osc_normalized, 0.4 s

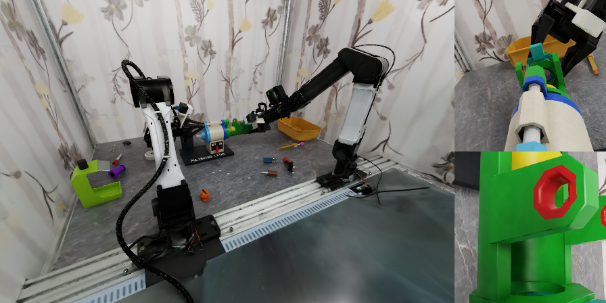R 388 -123 108, 64 52 -57, 67 0 74, 56. L 397 117 146, 4 -100 -1, -95 -3 -30, 20. Camera -328 326 430, 80 -37 -48, -42 -91 0

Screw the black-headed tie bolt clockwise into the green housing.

[0.031, -0.063, -0.027, -0.037, 0.012, -0.066, 0.68, 0.007, 0.004, 0.000, -0.005, 0.092, 0.008, 0.24]
